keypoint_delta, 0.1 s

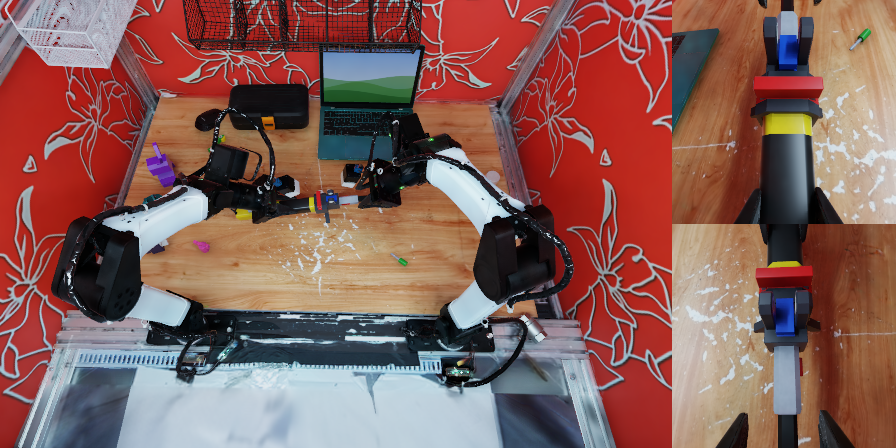R 67 719 444, -62 79 6, -7 -13 99, 43. L -104 748 437, 78 59 17, 8 18 -98, 33. Camera 869, 1 89 46, 100 -1 0

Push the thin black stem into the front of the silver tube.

R511485499502500495501499504 L505519524492504498495516475
